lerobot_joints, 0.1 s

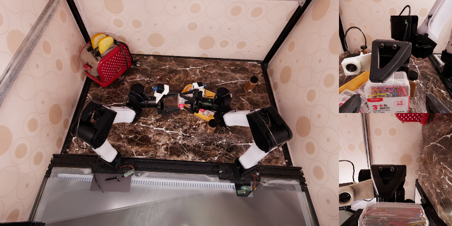R joints 31 95 36 58 -56 89, 285 -7 189, 13 99 -1, -2 -1 -100, 68. L joints -26 91 34 57 60 0, 267 18 201, 8 -100 0, -100 -8 2, 76. Camera -185 45 917, 48 0 -88, 5 -100 2
{"right_j1.pos": 31.3, "right_j2.pos": 95.5, "right_j3.pos": 35.5, "right_j4.pos": 58.2, "right_j5.pos": -56.4, "right_j6.pos": 89.2, "right_grip.pos": 77, "left_j1.pos": -26.4, "left_j2.pos": 91.3, "left_j3.pos": 33.5, "left_j4.pos": 56.6, "left_j5.pos": 60.1, "left_j6.pos": -0.3, "left_grip.pos": 86}

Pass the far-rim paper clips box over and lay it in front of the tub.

{"right_j1.pos": 31.3, "right_j2.pos": 95.5, "right_j3.pos": 35.5, "right_j4.pos": 58.2, "right_j5.pos": -56.4, "right_j6.pos": 89.2, "right_grip.pos": 61, "left_j1.pos": -27.6, "left_j2.pos": 93.5, "left_j3.pos": 34.0, "left_j4.pos": 57.0, "left_j5.pos": 57.9, "left_j6.pos": -1.3, "left_grip.pos": 85}
